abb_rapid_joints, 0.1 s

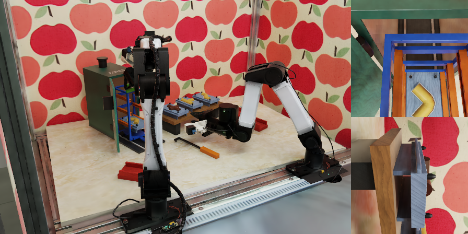R joints 41 124 40 83 22 -90, 403 -34 86, 95 32 -3, 2 2 100, 35. L joints -21 101 100 -52 -27 -31, 450 215 249, 66 23 -71, 33 -94 0, 46. Camera -699 577 632, 83 -40 -40, -43 -90 0
T_ROB_R: MoveAbsJ [41.3,124.2,39.9,82.6,22.4,-90.1], vmax, fine, tool0;
T_ROB_R: g_MoveTo 34.7;
T_ROB_L: MoveAbsJ [-20.8,100.6,100.0,-51.7,-27.1,-30.7], vmax, fine, tool0;
T_ROB_L: g_MoveTo 45.9;

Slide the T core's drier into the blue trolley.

T_ROB_R: MoveAbsJ [36.8,119.5,34.9,86.0,17.1,-89.8], vmax, fine, tool0;
T_ROB_R: g_MoveTo 35.5;
T_ROB_L: MoveAbsJ [-21.0,99.8,99.1,-51.8,-26.8,-31.1], vmax, fine, tool0;
T_ROB_L: g_MoveTo 30.1;
